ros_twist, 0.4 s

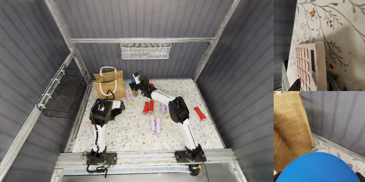R 567 73 173, 78 52 -35, 55 -83 0, 90. L 285 348 26, -11 82 -56, 32 -50 -80, 37. Camera -120 57 903, 62 -1 -78, -2 -100 -1

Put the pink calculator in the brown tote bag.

right_twist: {linear: {x: -0.002, y: -0.001, z: 0.003}, angular: {x: 0.01, y: -0.01, z: 0.00}}
right_gripper: {position: 0.091}
left_twist: {linear: {x: -0.002, y: 0.003, z: 0.004}, angular: {x: 0.03, y: 0.02, z: -0.03}}
left_gripper: {position: 0.000}
